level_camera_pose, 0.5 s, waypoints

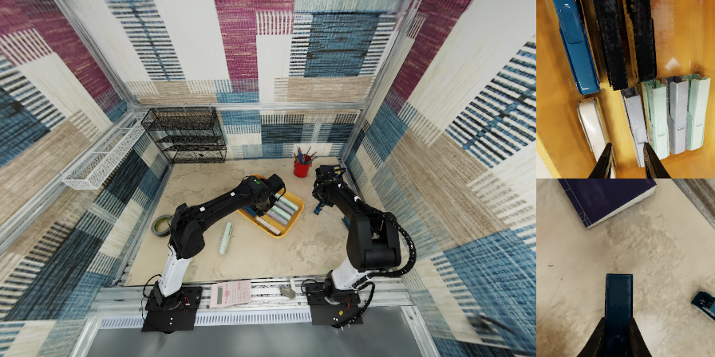R 275 702 436, 30 88 37, 77 0 -64, 19. L -26 691 376, 5 97 24, 72 -20 67, 27. Camera 794, -1 78 63, 100 1 0
R569676359530588537577500436019 L494673344505597524572480567027

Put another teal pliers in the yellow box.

R543663366506587549599501486000 L470665334514598511595483526036
